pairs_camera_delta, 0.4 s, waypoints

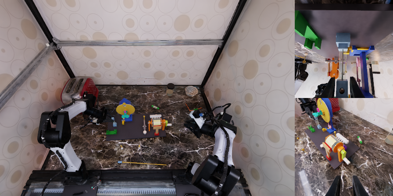R 231 148 760, -70 -14 70, 62 -60 50, 19. L -242 144 899, 72 41 56, -7 -77 64, 25. Camera 885, 0 -64 -77

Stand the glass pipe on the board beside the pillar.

R: position x=+0 y=+0 z=+0 grip=+1 | L: position x=-24 y=-18 z=-23 rotation rx=+0.5 ry=+0.0 rz=-0.2
